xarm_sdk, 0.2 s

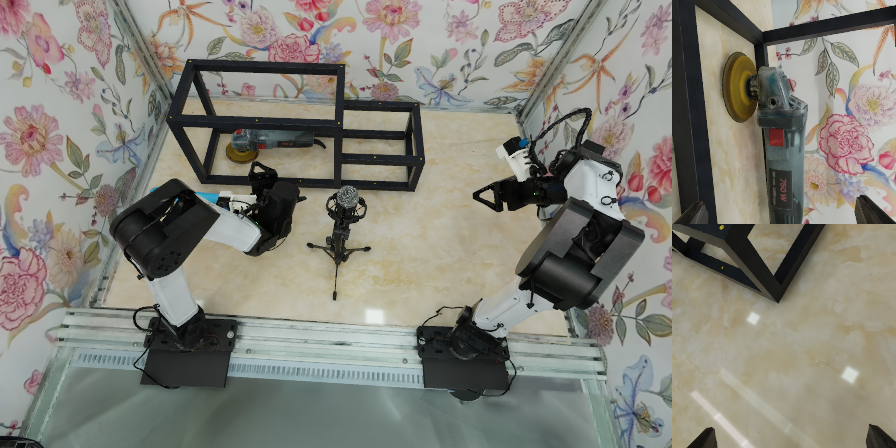R 320 -367 153, 43 55 -71, 51 -80 -31, 78. L 374 190 104, 88 41 -22, 27 -7 96, 78. Camera -155 -19 848, 48 1 -88, 3 -100 1
right.set_servo_cartesian([319.8, -367.1, 153.3, -156.5, -38.8, 17.1])
right.set_gripper_position(711)
left.set_servo_cartesian([373.7, 189.8, 103.8, 102.9, -9.8, 112.7])
left.set_gripper_position(710)

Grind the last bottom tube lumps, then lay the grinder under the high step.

right.set_servo_cartesian([319.8, -367.0, 153.4, -156.6, -38.8, 17.1])
right.set_gripper_position(720)
left.set_servo_cartesian([373.7, 189.6, 108.8, 102.0, -8.9, 113.2])
